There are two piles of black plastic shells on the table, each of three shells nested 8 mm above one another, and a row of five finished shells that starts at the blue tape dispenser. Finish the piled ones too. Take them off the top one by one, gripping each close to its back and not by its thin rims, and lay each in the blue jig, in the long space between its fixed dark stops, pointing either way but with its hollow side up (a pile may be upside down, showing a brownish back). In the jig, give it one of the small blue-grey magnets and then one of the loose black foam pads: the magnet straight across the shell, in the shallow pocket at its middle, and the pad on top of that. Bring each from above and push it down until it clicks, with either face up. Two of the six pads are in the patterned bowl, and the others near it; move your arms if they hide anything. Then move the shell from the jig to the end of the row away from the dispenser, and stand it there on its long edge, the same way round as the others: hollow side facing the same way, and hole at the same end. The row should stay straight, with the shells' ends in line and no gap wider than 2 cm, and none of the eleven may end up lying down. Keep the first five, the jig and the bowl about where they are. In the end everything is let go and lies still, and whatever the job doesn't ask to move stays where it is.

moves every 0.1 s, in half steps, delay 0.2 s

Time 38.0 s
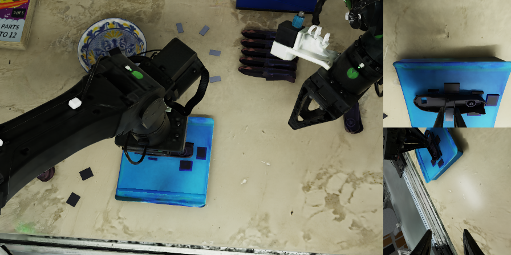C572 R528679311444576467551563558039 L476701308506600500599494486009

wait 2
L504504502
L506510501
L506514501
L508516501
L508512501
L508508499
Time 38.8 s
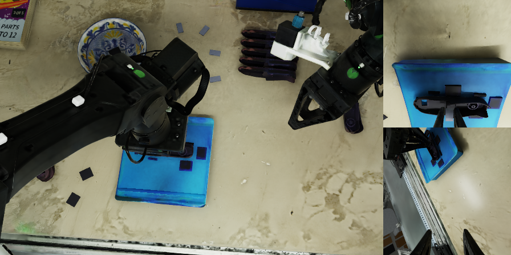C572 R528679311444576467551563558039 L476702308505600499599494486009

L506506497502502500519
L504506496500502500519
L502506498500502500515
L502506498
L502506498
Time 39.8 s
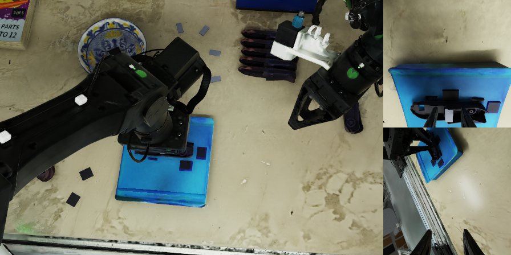C572 R528679311444576467551563558039 L477703309506600500599494486026

L502470496504500498474
L502474496504500498474
L502476498504500498491
L502476500
L502476500
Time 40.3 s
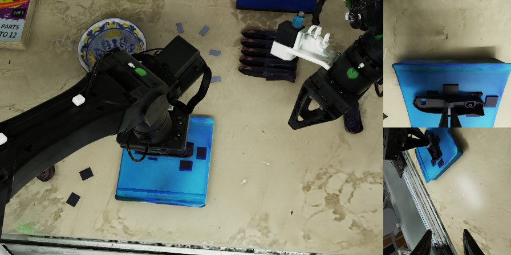C572 R528679311444576467551563558039 L477701309506600499599494486000

L502476500
L502484500
L502496500
L502510500500500500500
L500518498
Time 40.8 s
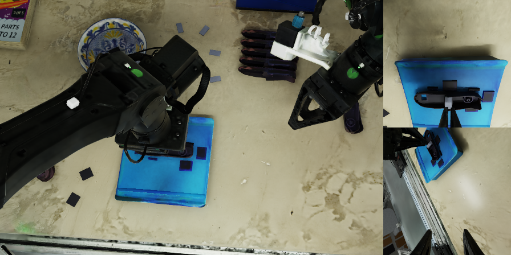C572 R528679311444576467551563558039 L477699308507600501599493485000

L500524498498500502500
L498526496
L498524496
L498522496
L498520498
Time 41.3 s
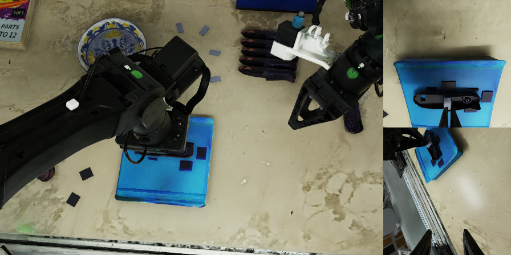C572 R528679311444576467551563558039 L477699308507600501599493485000

L498520498
L498518498
L498514498
L498508498
hold
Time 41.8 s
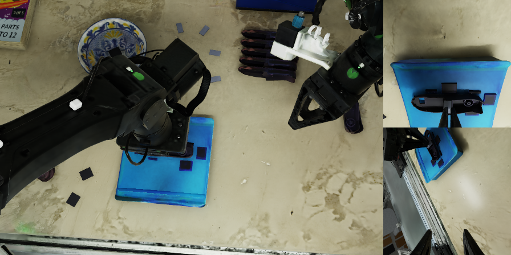C572 R528679311444576467551563558039 L477701308507600500599494485000

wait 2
L500504500
L500508500
L500512500
L500514500
L500518498498500500500
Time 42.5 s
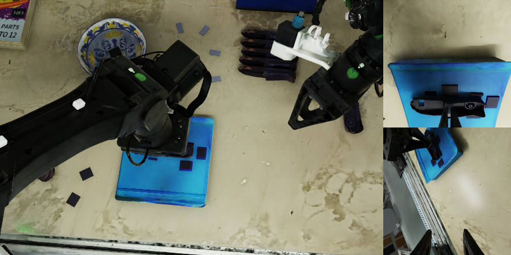C572 R528679311444576467551563558039 L477703308506600500599494485000

L498518496496500502500
L495520494494500505500
L495518494494500505500
L493524493492500505500
L493526491493500507500
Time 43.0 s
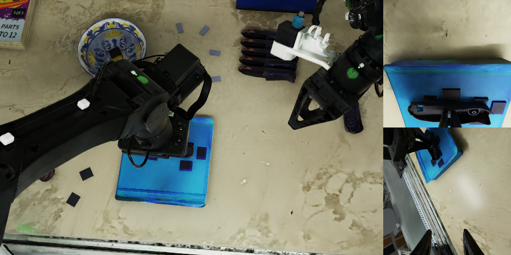C572 R528679311444576467551563558039 L477705308506600499599494485000

L493526491493500507500
L493526491493500507500
L493526491493500507500
L493526491493500507500
L493526491493500507500
L493526491493500507500
L493526491493500507500
L493526491493500507500
L500498502500500500500
L509468511505500493500
L507460511505500493500
L507450509505500493500
L503438510505500493500
L501428508505498493500
L481436496504504496535
L460450482502510498535
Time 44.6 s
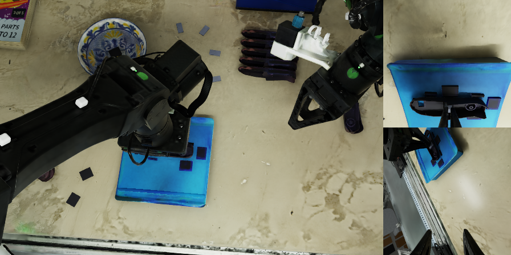C572 R528679311444576467551563558039 L477702308506600499599494485000

L436470466500516502522
L417488458500522504500
L420496460500524504500
L422498464500526504500
L422498468502528504500
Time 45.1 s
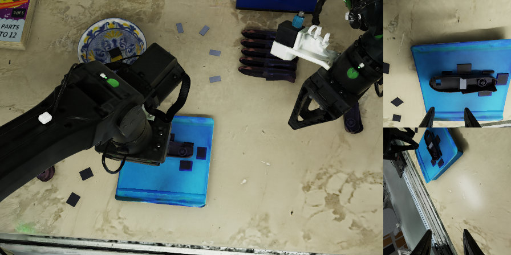C572 R528679311444576467551563558039 L468697303505600499598495480034

L425500470504526504500
L422498468504528504500
L420496468506530503500
L427494471506528503500
L433502473505526506500
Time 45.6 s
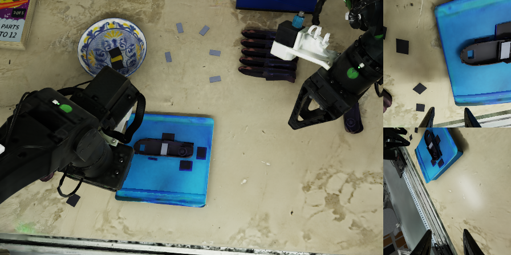C572 R528679311444576467551563558039 L452699295503600498594496466034

L443508478505524506500
L450514481502522504500
L458512486504518504500
L469506493506516501500
L478502498506514501500
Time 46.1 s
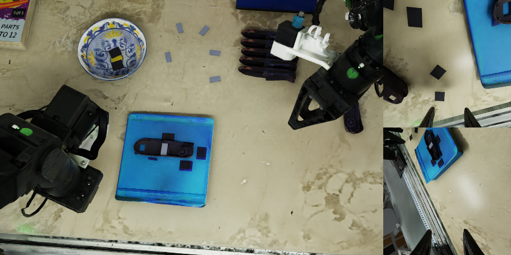C572 R528679311444576467551563558039 L442702289500600498590499456034

L484498504506510499500
L489502507506508499500
L493506507506506499500
L495510507506504499500
L497512508506502499500
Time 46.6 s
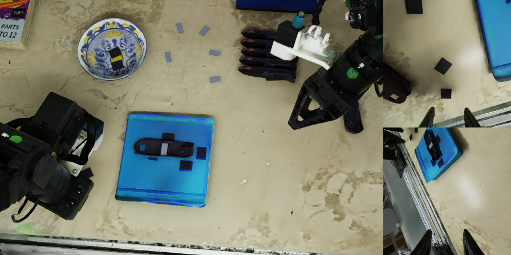C572 R528679311444576467551563558039 L439704287500600497587499451034

L497508510506502499500
L497504510
L497500508
L497498506
L494498505
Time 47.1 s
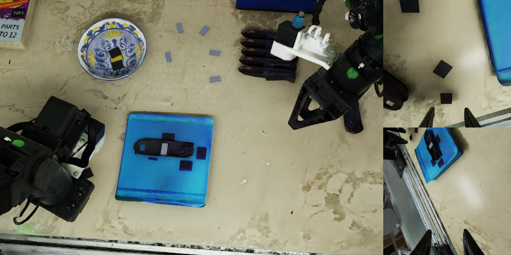C572 R528679311444576467551563558039 L439706288500600499587499451034

L494498505
L496498504
L498498502
hold
hold
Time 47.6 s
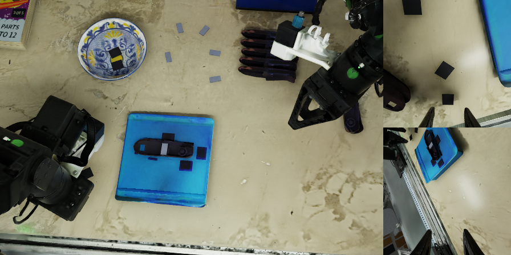C572 R528679311444576467551563558039 L438706288500600499587500450034

L498508502
L498514502
L500518504
L502518504
L503520506
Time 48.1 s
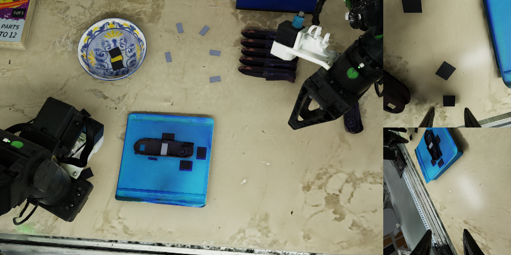C572 R528679311444576467551563558039 L438707288500600500587500450034

L502518504
L502516504
L502516504
L502512502
L500508500
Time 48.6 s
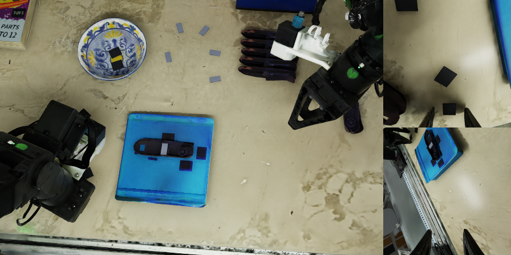C572 R528679311444576467551563558039 L438710289500600500587500450034

L500504502
hold
hold
hold
hold
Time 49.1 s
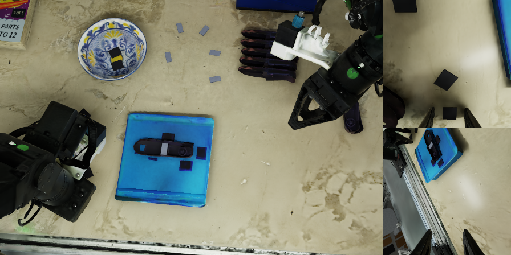C572 R528679311444576467551563558039 L438711289500600501587500450034

hold
hold
hold
L500500500500498498466
L500500500500498498466
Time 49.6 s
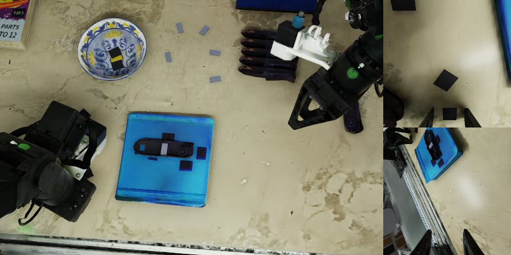C572 R528679311444576467551563558039 L438711289500600500587500450034

L502500498500500498486
L504500498500500498486
L502500498500500500486
L504476504504500498490
L507454509506500497490
L507432507506500497490
L507416509506500497490
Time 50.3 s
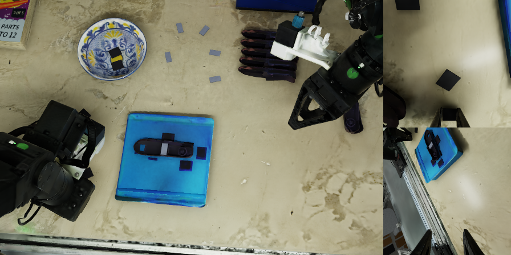C572 R528679311444576467551563558039 L437711289500600501587501451015

L521434508500494498490
L535456506494490501490
L556472514492484501490
L571476525492476499490
L565474530498474496490
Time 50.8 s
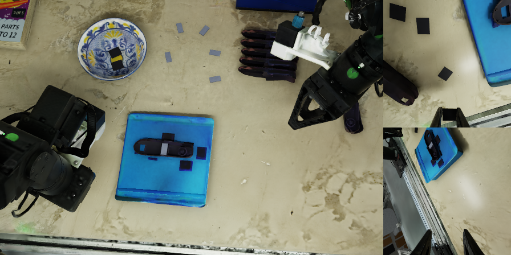C572 R528679311444576467551563558039 L441700292501600503587501451015

L570476535499470494490
L574478537497468494490
L572482533497470494490
L576482534497470494490
L578480534499470492490
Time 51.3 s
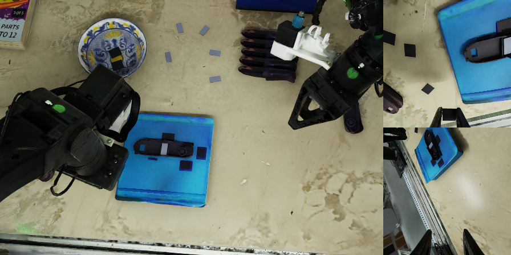C572 R528679311444576467551563558039 L454698298501600500592499462015

L576478534499472492490
L570480531499474494490
L559482526497476494490
L553486523498478496490
L544488516498482496490
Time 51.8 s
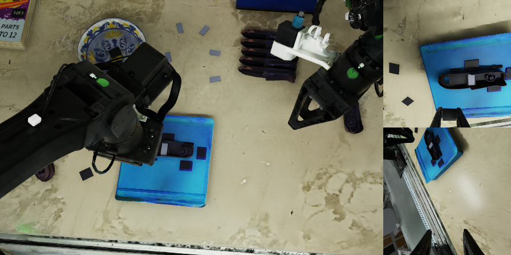C572 R528679311444576467551563558039 L468696305504600501597496475015

L535488510498486496490
L531488509498488498490
L523488506498490498490
L518498502498494498490
L512504499
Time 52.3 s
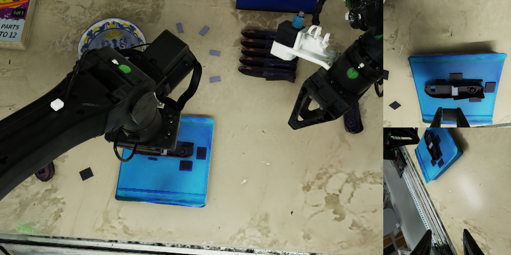C572 R528679311444576467551563558039 L474695308506600501598495483015

L510510499
L510516499
L510516499
L508514497
L508508495
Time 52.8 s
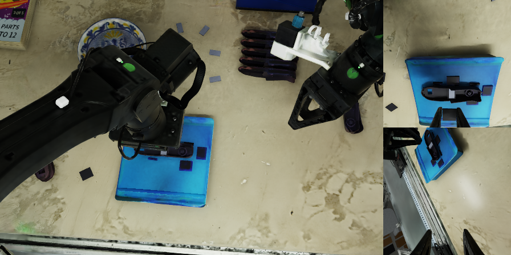C572 R528679311444576467551563558039 L475696309506600501599494484015

L508504495
L506504495
L506504495
L506504495
L504504496
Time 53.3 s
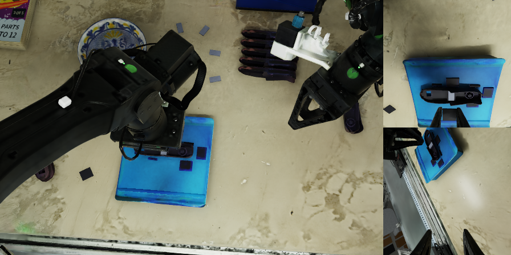C572 R528679311444576467551563558039 L476697309506600501599494485015

hold
hold
hold
hold
L500506502
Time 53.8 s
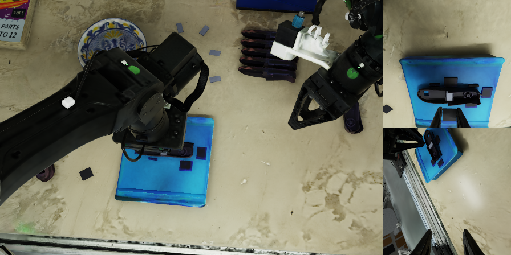C572 R528679311444576467551563558039 L476697308506600500599494485015

L500512502
L502514502
L502514502
L502512502
L502508502
L502506502
hold
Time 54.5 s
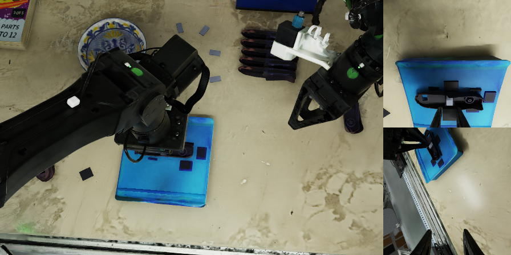C572 R528679311444576467551563558039 L476700308506600500599494486015

hold
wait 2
L500506500
L500510500
L500516498
L500518500
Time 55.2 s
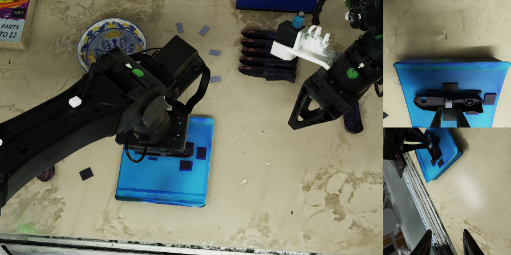C572 R528679311444576467551563558039 L477700309506600500599494485015

L502518500
L504516502
L502516500498500502490
L500520500
L498522498496500504490
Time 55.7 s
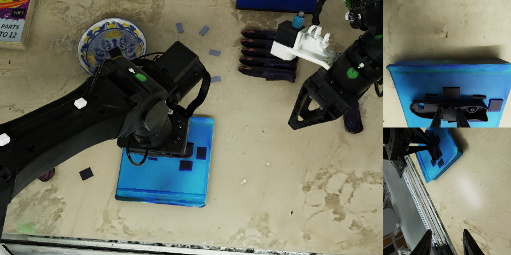C572 R528679311444576467551563558039 L477703308506600500599494485015

L498518498
L498518498
L498518496
L498518496
L495518494496500504490
L495518494494500505490
L495518494496500504490
L498518496
L498518498
L500508500498500502490
L500496502500500500490
L500496502502500500514
L500498502502500500512
L500498502502500500510
L506498501
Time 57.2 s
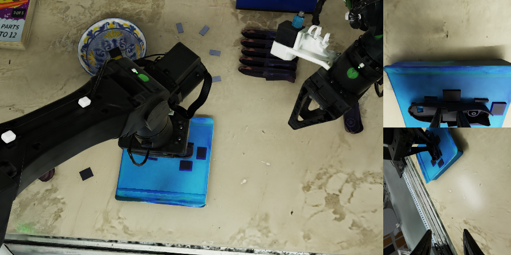C572 R528679311444576467551563558039 L476705308504600499599496486026

L506498501
L506498501
L509476505503500494500
L509452509505500493500
L509438509505500493500
L507424509505500493500
L503432506506508495514
L496448500504518498514
